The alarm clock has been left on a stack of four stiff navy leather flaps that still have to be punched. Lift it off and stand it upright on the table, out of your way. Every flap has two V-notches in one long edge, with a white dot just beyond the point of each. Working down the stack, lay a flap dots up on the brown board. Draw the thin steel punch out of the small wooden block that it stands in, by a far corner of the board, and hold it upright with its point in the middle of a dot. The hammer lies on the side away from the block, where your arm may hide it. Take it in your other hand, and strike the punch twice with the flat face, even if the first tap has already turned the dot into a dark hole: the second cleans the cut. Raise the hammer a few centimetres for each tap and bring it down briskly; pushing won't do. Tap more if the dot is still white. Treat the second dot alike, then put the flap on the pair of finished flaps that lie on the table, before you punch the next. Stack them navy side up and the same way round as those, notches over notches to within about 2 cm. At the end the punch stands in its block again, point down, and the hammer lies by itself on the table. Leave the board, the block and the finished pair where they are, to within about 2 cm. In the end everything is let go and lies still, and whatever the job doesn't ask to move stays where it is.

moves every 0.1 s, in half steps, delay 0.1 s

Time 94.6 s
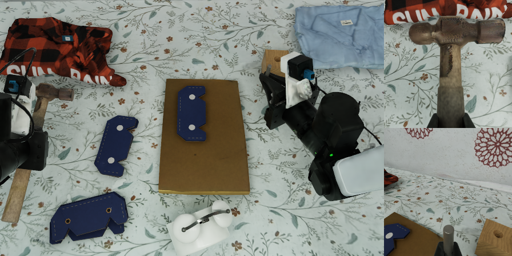C562 R535645359453512587588500547006 L429648328493573568598519489023

L560348552573540550490
L561360559582540550490
L563366560587542549490
L565372557588542547490
L568364554590544543490
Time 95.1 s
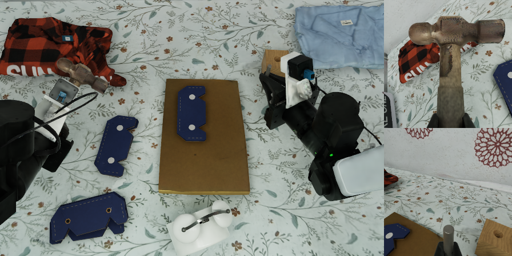C562 R535645359453512587588500547006 L441639331500552585577554467023

R491500495 L575358551594546541490
R482500492500498500494 L580356542593550538490
R460502482500492500494 L586356534592554535490
R436504471502486501494 L590352527592558535490
R410504464502482501494 L593350522593560534490
